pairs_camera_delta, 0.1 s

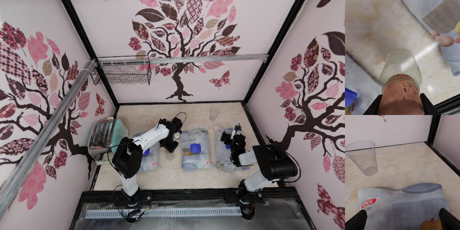R 401 124 948, 20 -50 84, 98 16 -14, 92. L -21 214 873, 2 64 76, 78 47 -42, 46. Camera 914, -3 -64 -77

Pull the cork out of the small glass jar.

L: position x=-2 y=-7 z=-10 rotation rx=-0.5 ry=-0.4 rz=+0.4 grip=-5
